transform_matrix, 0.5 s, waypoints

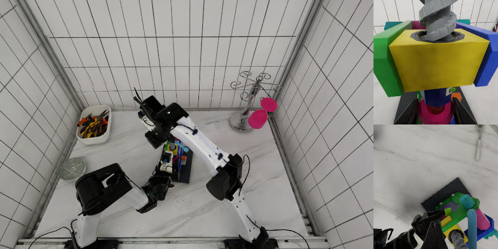R 353 60 235, 29 30 -91, 72 -70 0, 0. L 345 2 98, 95 -26 -15, -26 -97 2, 41. Camera -126 -65 893, 65 0 -76, 0 -100 -1
right matrix: 0.634 0.715 0.294 0.353 0.649 -0.699 0.300 0.060 0.420 0.000 -0.907 0.235; gripper: 0.000
left matrix: 0.150 -0.261 0.954 0.345 -0.023 -0.965 -0.260 0.002 0.988 0.017 -0.151 0.098; gripper: 0.041

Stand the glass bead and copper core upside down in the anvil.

right matrix: 0.631 0.717 0.296 0.354 0.652 -0.697 0.299 0.060 0.420 0.004 -0.907 0.235; gripper: 0.001
left matrix: 0.162 -0.268 0.950 0.347 -0.045 -0.963 -0.264 0.002 0.986 0.000 -0.168 0.086; gripper: 0.000
